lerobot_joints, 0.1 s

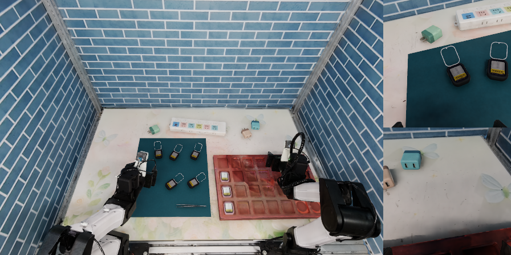R joints -8 88 21 41 2 -2, 377 -363 78, 89 -15 -43, -15 -99 4, 93. L joints -14 64 11 28 -5 4, 313 243 97, 90 -13 -43, -20 -97 -11, 79. Camera -121 65 881, 64 -2 -77, -1 -100 2
{"right_j1.pos": -7.7, "right_j2.pos": 88.0, "right_j3.pos": 21.2, "right_j4.pos": 41.5, "right_j5.pos": 1.8, "right_j6.pos": -1.8, "right_grip.pos": 100, "left_j1.pos": -13.9, "left_j2.pos": 63.8, "left_j3.pos": 11.0, "left_j4.pos": 27.8, "left_j5.pos": -5.2, "left_j6.pos": 4.1, "left_grip.pos": 84}

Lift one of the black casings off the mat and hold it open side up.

{"right_j1.pos": -7.7, "right_j2.pos": 88.0, "right_j3.pos": 21.2, "right_j4.pos": 41.5, "right_j5.pos": 1.8, "right_j6.pos": -1.8, "right_grip.pos": 100, "left_j1.pos": -11.6, "left_j2.pos": 58.4, "left_j3.pos": 9.6, "left_j4.pos": 19.9, "left_j5.pos": 11.2, "left_j6.pos": 10.8, "left_grip.pos": 74}
